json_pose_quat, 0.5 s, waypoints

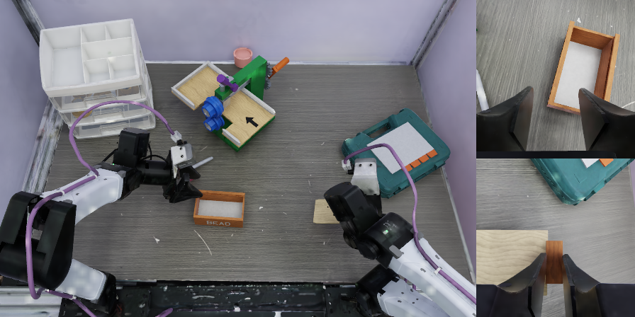R 194 -304 127, 72 -37 -59, -15 -91 38, 17. L 271 96 96, 13 -90 -42, -98 -18 8, 47. Camera -153 4 980, 49 -1 -87, -1 -100 0
{"right": {"position": [0.194, -0.304, 0.127], "rotation": [0.209, 0.891, 0.010, 0.403], "gripper": 0.017}, "left": {"position": [0.271, 0.096, 0.096], "rotation": [0.370, 0.660, -0.524, 0.391], "gripper": 0.047}}

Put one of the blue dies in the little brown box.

{"right": {"position": [0.190, -0.303, 0.123], "rotation": [0.206, 0.897, 0.028, 0.391], "gripper": 0.001}, "left": {"position": [0.328, 0.105, 0.150], "rotation": [0.408, 0.695, -0.321, 0.497], "gripper": 0.046}}
